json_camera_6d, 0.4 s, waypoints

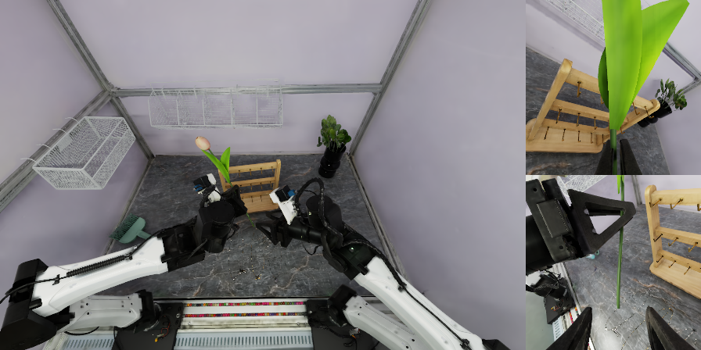R 6 132 560, -84 -7 54, 52 -37 77, 55. L -85 46 591, 17 -60 78, 80 -38 -46, 4. Camera 791, 0 -64 -77
{"right": {"position": [0.006, 0.132, 0.560], "rotation": [-0.148, -0.925, -0.349, 0.520, -0.373, 0.768], "gripper": 0.055}, "left": {"position": [-0.085, 0.046, 0.591], "rotation": [-0.570, -0.707, -0.418, 0.804, -0.377, -0.460], "gripper": 0.004}}

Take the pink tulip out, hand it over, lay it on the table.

{"right": {"position": [-0.044, 0.124, 0.592], "rotation": [-0.108, -0.940, -0.324, 0.540, -0.329, 0.775], "gripper": 0.040}, "left": {"position": [-0.085, 0.046, 0.591], "rotation": [-0.571, -0.706, -0.418, 0.803, -0.377, -0.461], "gripper": 0.000}}
